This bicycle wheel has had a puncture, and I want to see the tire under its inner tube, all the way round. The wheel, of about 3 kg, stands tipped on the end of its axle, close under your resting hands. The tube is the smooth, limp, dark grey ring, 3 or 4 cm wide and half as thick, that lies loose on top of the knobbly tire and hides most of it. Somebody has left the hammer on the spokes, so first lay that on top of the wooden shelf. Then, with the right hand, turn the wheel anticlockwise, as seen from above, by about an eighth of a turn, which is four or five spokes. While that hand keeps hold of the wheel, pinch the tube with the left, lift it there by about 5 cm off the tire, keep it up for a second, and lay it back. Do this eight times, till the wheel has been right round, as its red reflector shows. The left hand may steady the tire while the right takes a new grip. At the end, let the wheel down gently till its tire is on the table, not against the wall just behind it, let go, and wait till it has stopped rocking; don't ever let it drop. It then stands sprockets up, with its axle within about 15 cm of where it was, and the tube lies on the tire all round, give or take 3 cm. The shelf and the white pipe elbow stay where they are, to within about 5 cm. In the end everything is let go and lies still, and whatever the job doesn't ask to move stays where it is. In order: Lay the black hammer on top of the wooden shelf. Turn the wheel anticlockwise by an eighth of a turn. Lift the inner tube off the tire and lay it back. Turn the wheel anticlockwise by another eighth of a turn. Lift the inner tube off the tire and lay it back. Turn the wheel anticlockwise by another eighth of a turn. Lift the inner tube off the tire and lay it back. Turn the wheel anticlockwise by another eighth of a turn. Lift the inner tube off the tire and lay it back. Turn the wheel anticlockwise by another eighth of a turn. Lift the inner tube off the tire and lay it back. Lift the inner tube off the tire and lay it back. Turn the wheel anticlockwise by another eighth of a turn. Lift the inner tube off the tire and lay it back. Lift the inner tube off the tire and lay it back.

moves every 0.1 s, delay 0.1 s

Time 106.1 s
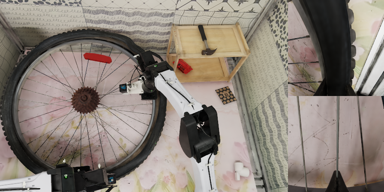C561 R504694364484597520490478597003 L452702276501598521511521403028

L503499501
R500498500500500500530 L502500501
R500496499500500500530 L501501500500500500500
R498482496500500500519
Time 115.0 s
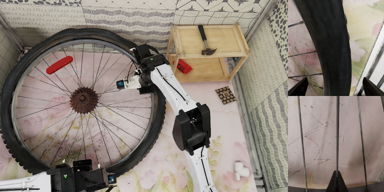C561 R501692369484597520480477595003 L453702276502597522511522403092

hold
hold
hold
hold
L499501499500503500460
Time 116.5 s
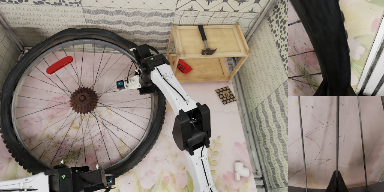C561 R501692369484597519480478595003 L452703276502597522508522403028

L489478493498499505500
L495471493499500502500
L499468495
L503472497500499497500
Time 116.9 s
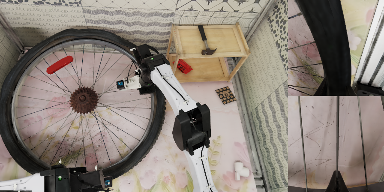C561 R501692369484597519480478596003 L449697274499598521505521402028

L507476499501499496500
L506485500501498496500
L505490501501498497500
L504493501501498497500
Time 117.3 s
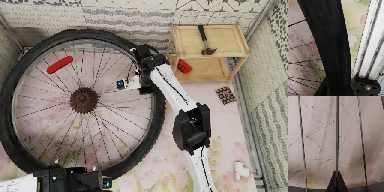C561 R501692369484597519480478596003 L450692273501598521505521402028

L504493501501498498500
L504493501501498498500
L505493502501498498500
L504494502501498498500
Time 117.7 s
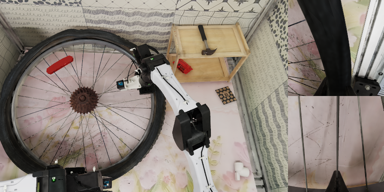C561 R501692369484597519480478596003 L450691273501598521505521402028

L504496502
L502498502
hold
hold
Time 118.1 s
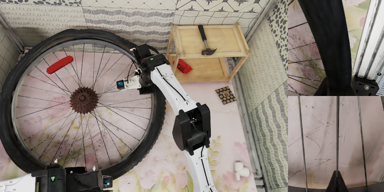C561 R501692369484597519480478596003 L451690273502598522506522403028

hold
L500506501
L499513502
L498521502
L496529502
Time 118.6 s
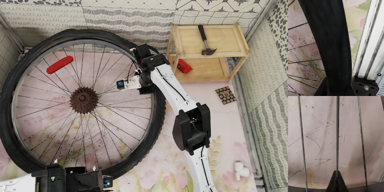C561 R501692369484597519480478596003 L451691273503598522507522403028

L497528502
L497525502
L498520502
L498517502
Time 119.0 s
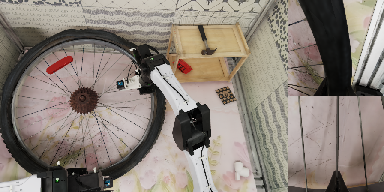C561 R501692369484597519480478595003 L451697274503597523507522403028

L498515501
L496514501
L496514501
L496513500
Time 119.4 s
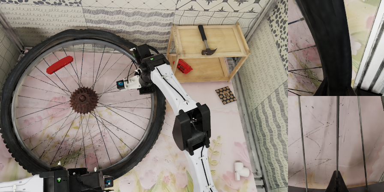C561 R501692369484597519480478595003 L451700274503597523508523403028

L496513501
L496513501
L496512501
L496511500
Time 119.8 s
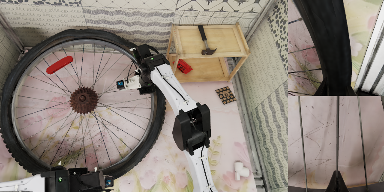C561 R501692369484597519480478595003 L451701275503597523508523403028

L496510499
L496509499
L496509499
L496509499
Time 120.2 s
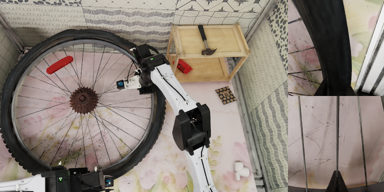C561 R501692369484597519480478595003 L451701275503597523507523403028

L496508499
L497505499
L497503498
L497503498
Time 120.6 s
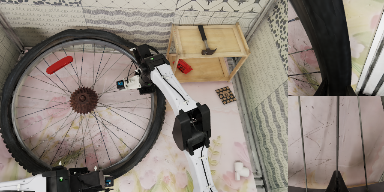C561 R501692369484597519480478595003 L451703275503597523507523403028

L497503498
L497502498
L497502498
L497502498
L497502498
L497502498
L497502498
L497502498
R500499500500500500530 L499502499499500500500
R500497499500500500530 L500501500500500500500
R499483495501500500520
R498471492
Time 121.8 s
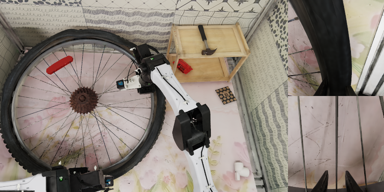C561 R501692369484597520480477595031 L451703275503597523507523403028

R498458483503496499500
R497451475503493499500
R500459457500497498500
R503465446497504499500
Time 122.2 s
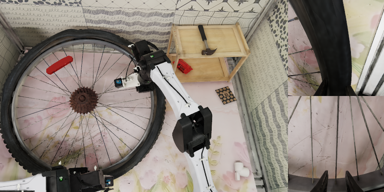C561 R499683366483596521477476594031 L451703275503597523507523403028

R502482430497519502500
R499496423498532506500
R490509423500543508500
R479511434504549511500
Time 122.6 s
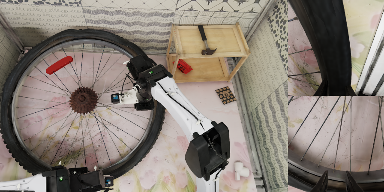C561 R499680340486598515490483598031 L451703275503597523507523403028

R474515452506549512500
R477520462505547512500
R485519480505539510500
R492516491506531508500
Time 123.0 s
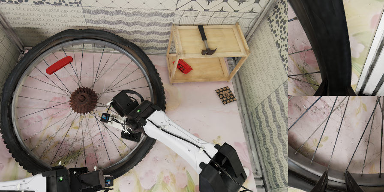C561 R491687318486597520528485595031 L451703275503597523507523403028

R497505502507522507500
R500497506507514505500
R501492507506509504500
R501491506505505503500
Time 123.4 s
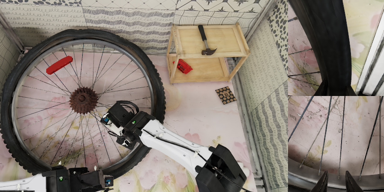C561 R489692316487596524546485588031 L451703275503597523507523403028

R503493504505504502500
R503493504505503501500
R503495503504502501500
R502498502
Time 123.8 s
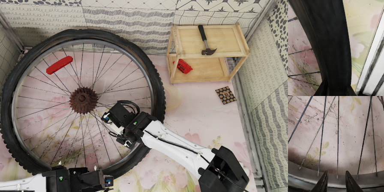C561 R489690317486595527549483585031 L451703275503597523507523403028

hold
hold
hold
hold
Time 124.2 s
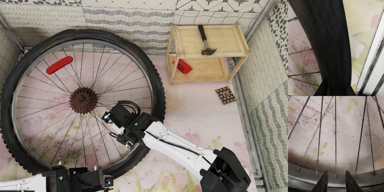C561 R490690318486595529550482585031 L451703275503597523507523403028

hold
R502512500500500499500
R505525501
R507534502
R507535505
R503529509
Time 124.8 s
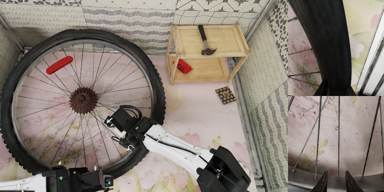C561 R492697316487595528550482585031 L451703275503597523507523403028

R501525510
R500519510
R500514507
R500510505
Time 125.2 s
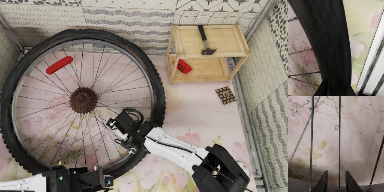C561 R492702317486594530550481584031 L451703275503597523507523403028

R502509504
R503510502498499497500
R503510502498499497500
R503509501498500498500
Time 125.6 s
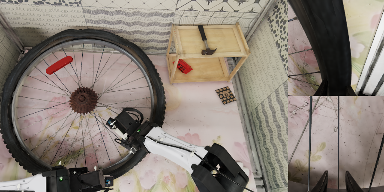C561 R492703318486594530550480585031 L451703275503597523507523403028

R501504501
hold
hold
hold
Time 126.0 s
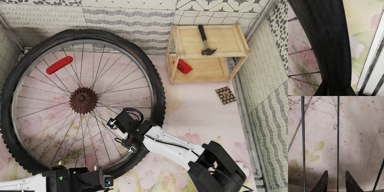C561 R493705318487595529549480585031 L451703275503597523507523403028

R499500500500500500468 L500498500500500500540
R499500500500500500468 L501496499500500500540
R499499501500500500488 L500494496499500500540
L502489496499500499527
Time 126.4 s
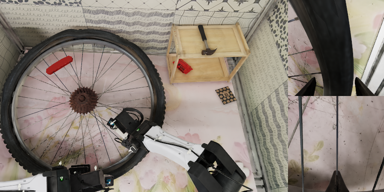C561 R493705318488595530549480585003 L451703276503597524507524403070

R503498507500496499500 L502488496499500499519
R507496514500492498500 L503488497499499498506
R513493527500484497498 L504489498
R518491538500479495498 L505489499500499496500
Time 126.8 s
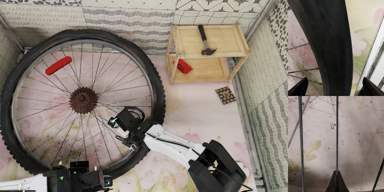C561 R494704320487595529546480587003 L449703276500597523506523403092

R518488547501474494497 L505490500500499496500
R516487552502471494497 L504491500500499496500
R512486555503470493498 L504493501500499496500
R508486557503469494498 L503494501499498496500
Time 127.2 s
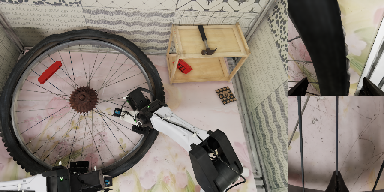C561 R500701334486596523523480595003 L449703276501597524506523403092

R502486556503470494498 L502495501499498496500
R498486554503471495498 L502495500499498496500
R495488546502475496498 L503494500500499496500
R493490538501479497497 L503494500500499496500
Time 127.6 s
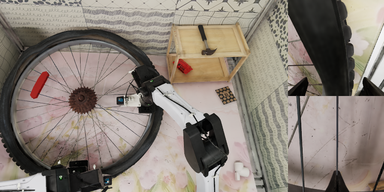C561 R503697353487597520491479597003 L449704276501597523508523403092

R492493527501484499498 L503493500500499496500
R493496517500489500498 L503493500500499497500
R495498507499494501498 L504493500499500497500
R496499502499496501498 L504493500499500497500
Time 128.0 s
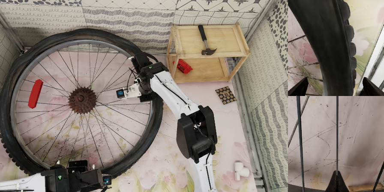C561 R502695363487597520474477594003 L448704276501597523508523403092

R496500499 L504493499499500497500
R496500498 L504493499500500497500
R496500498 L504494499
R496500498 L503495500
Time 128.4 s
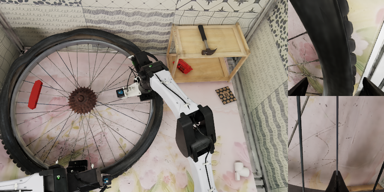C561 R501695363487597520473477594003 L449703276503597523509523403092

R497500498 L503496500
R497500498 L502498500
R497501498
R497500498
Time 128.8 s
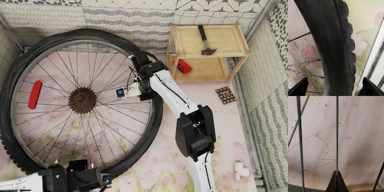C561 R501695363487597520473477594003 L449702276504597523509523403092

R497500497
R497500498
R498500498
R498500498
R498500499
R499500498
R499500499
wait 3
L501500501500498500460
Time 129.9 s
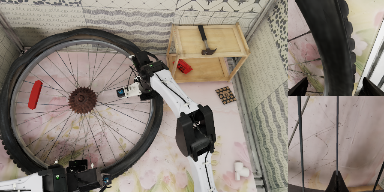C561 R501695364486597519473478594003 L449702276504597523509522403092

R500499500 L501501501501496500460
L501501501501497500460
L501501501500499500470
L501501502500500501479
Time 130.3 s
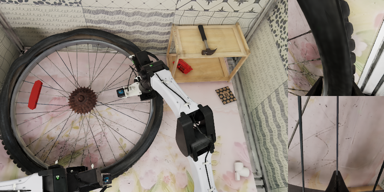C561 R501695363486597519473478594003 L449702276504597523511522403038

L501501502501500501493
L500501501500500501494
L498501501500500502494
L494498499500499503494
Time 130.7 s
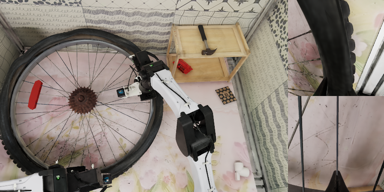C561 R501695364486597519473478594003 L449702276504597523512522403029

L491494497499500504505
L489486495499499505500
L487479493499499505500
L488474493500500504500
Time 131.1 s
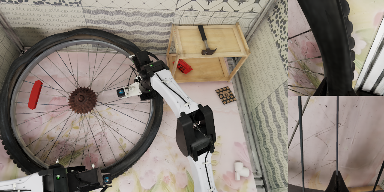C561 R501695364486597519473478594003 L449700275501598522511522403029

L491471494501500502500
L497474498501500499500
L502478500502500496500
L502486501502500497500
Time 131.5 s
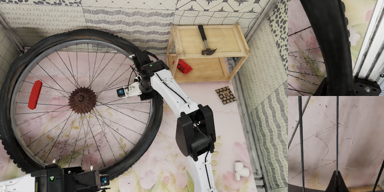C561 R501695363486597519473478594003 L448693274500598522511521403029

L502490501502501497500
L502493501
L502494501
L502494501
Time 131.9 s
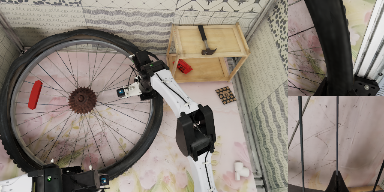C561 R501695363486597519473478594003 L448691274501598522512522403029

L502494501
L502495501
L501497502
L501499502
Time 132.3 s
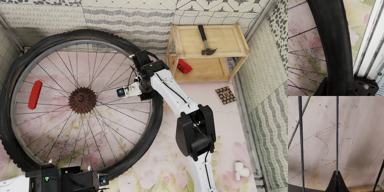C561 R501695363486597519473478594003 L448690274503597522512522403029

hold
hold
L499506502
L499512502
L497521502
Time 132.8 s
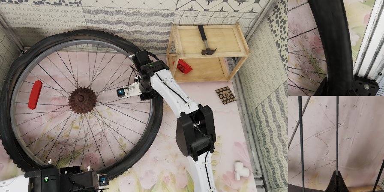C561 R501695363486597519473478594003 L448690274503597523511523403029

L496528502
L496528501
L497525502
L498520501
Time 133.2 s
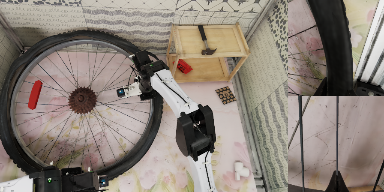C561 R501695363486597519473478594003 L448696274503597524509524403029

L497518501
L496516500498497501500
L495516499497497502500
L495516499497497502500
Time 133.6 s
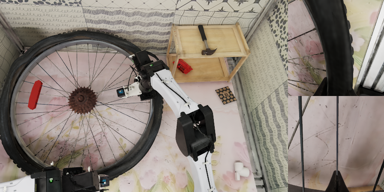C561 R501695363486597519473478594003 L449698275505597525509525404029

L494516499497497503500
L493516498497497503500
L493516498497497503500
L492515498497497503500
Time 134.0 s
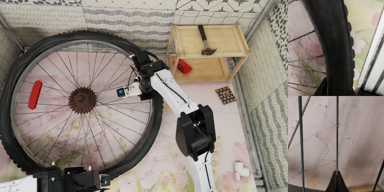C561 R501695363486597519473478594003 L449700276506596526509525404029

L492513497497497503500
L492512497497497503500
L492512497497497503500
L492512497497497503500
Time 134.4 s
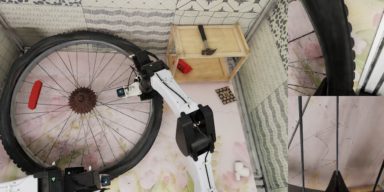C561 R501695363486597519473478594003 L449701276506596526509525404029

L492510497497497503500
L494506497497498502500
L494504497497498502500
L494504497498498502500
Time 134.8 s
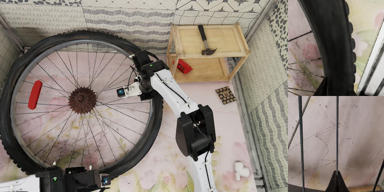C561 R501695363486597519473478594003 L449702276506597525510524404029

L494504497498499502500
L494503497498499502500
L494503497498499502500
L494503498
L494503498
L494503498
L494503498
L494503498
L494503498
L497500498500499501540
L500498499500500500540
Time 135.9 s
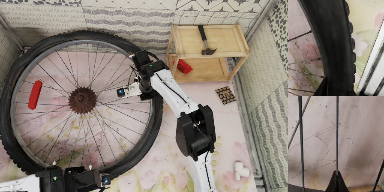C561 R501695363486597519473478594003 L449702276506597525511524404037

L502494497500501500540
L509486499501503497526
L512474497502503496518
L515461496502503495505
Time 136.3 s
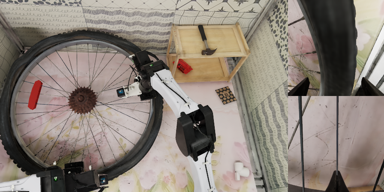C561 R501695363486597519473478594003 L445704275500597522513522403090

R501502500 L518447493502503493500
R501503501 L515439491502503494500
R502505500500500501498 L510437488502503495500
R502506500 L505438487502502497500
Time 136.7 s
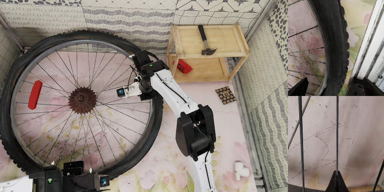C561 R501695363486597519473478594003 L449691273503597523512522403092

R502507500500500502498 L501449489502502498500
R502507500 L500458492
R502506500 L499474497
R502505500 L501482499502502499500
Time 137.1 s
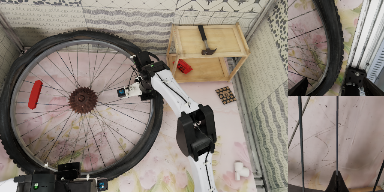C561 R502695364485597519473478594003 L449677269503597522513522403092

R501505500 L504487501503502497500
R501504500 L507488501503503496500
R501503500 L510487501503503495500
R501502500 L511487502503504494500
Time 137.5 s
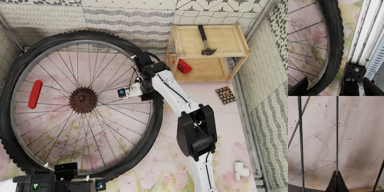C561 R502696364484597519473478594003 L448676268500598522513522403092

L510489502503503495500
L506494502502503497500
L504497502501502498500
L503498501
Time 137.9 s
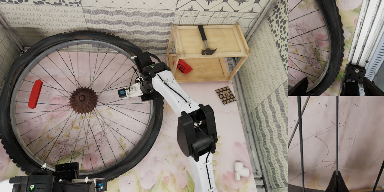C561 R502697364484597519473477594003 L449674269503597524512523403092

L503498501
L502498500
hold
hold
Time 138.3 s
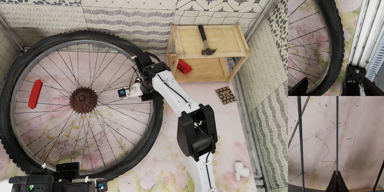C561 R502697364484597519473477594003 L450674269505597524511523403092

R500500499500500500529
R500500499500500500529
R501497499500500500520
R502492500
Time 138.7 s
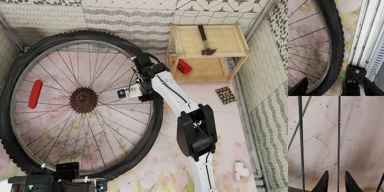C561 R501697363484597518473478594030 L450673269505597524511523403092

R503480497
R503468494
R503449491
R503433488
R504426479
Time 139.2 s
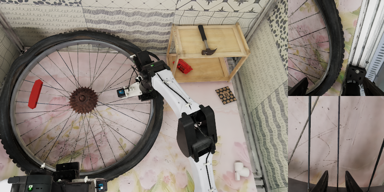C561 R501692362483597518472478593031 L450673269505597524511523403092

R507429470
R509446468497501499500
R509460472496502498500
R509478482496502498500
